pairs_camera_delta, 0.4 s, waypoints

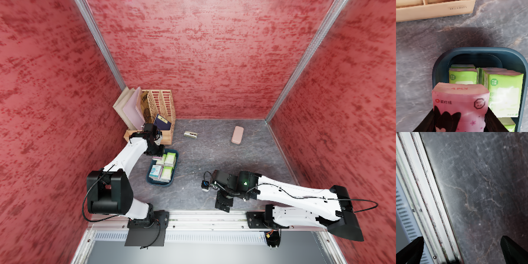R 105 312 605, -23 57 79, 25 -74 62, 89. L -243 132 759, 1 43 90, 99 9 -6, 44. Camera 797, 1 -63 -77

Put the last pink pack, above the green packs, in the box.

R: position x=+0 y=+0 z=+0 rotation rx=+0.0 ry=-0.3 rz=+0.0 grip=+1 | L: position x=+2 y=+26 z=+31 rotation rx=+0.0 ry=+0.9 rz=+1.1 grip=-3
